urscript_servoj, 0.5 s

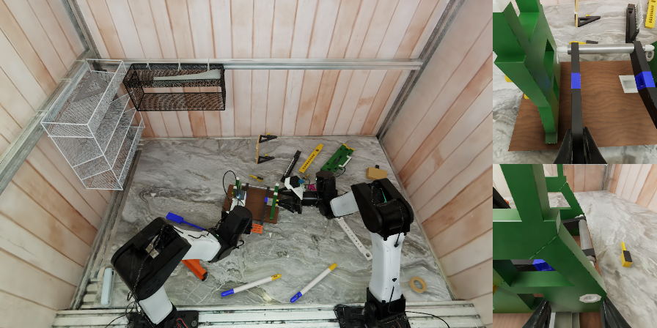R joints 13 124 55 38 -60 -28, 404 -65 37, 23 94 -26, 97 -24 -1, 48. L joints -44 98 35 26 -25 -18, 341 76 48, 82 -20 -54, -23 -97 2, 10. Camera -123 71 887, 63 -2 -78, -2 -100 0
servoj([0.2283, 2.1670, 0.9571, 0.6628, -1.0391, -0.4851]) # right
rq_move(125) # right
servoj([-0.7665, 1.7026, 0.6140, 0.4489, -0.4341, -0.3213]) # left
rq_move(228) # left

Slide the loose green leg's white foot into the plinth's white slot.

servoj([0.2298, 2.1675, 0.9571, 0.6658, -1.0369, -0.4820]) # right
rq_move(208) # right
servoj([-0.7509, 1.6982, 0.5826, 0.4646, -0.4410, -0.3171]) # left
rq_move(255) # left
